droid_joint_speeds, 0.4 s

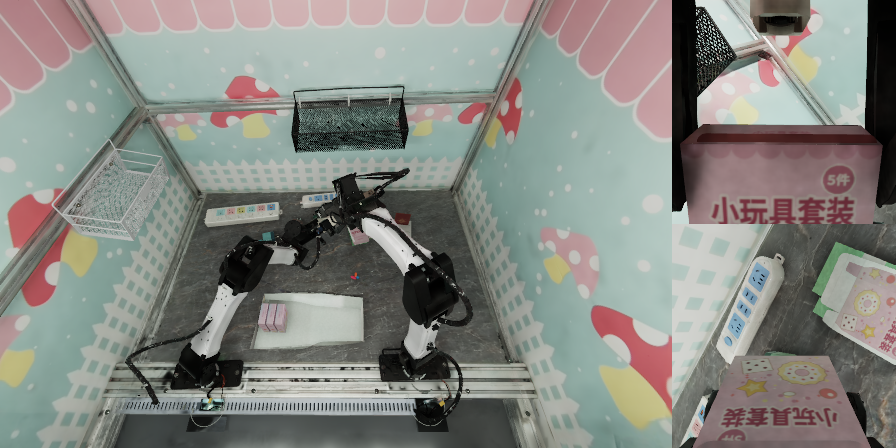R joints 26 100 90 -39 14 78, 443 -133 211, 68 6 -73, -61 -52 -60, 66. L joints -35 147 91 81 31 28, 465 -122 180, 35 -87 36, -61 -50 -62, 65. Camera -152 -93 922, 60 0 -80, -3 -100 -2

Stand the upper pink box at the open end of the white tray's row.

[0.00, 0.00, -0.01, 0.00, -0.01, 0.00, 0.35, 0.00, 0.00, 0.00, 0.00, 0.02, 0.00, 0.35]
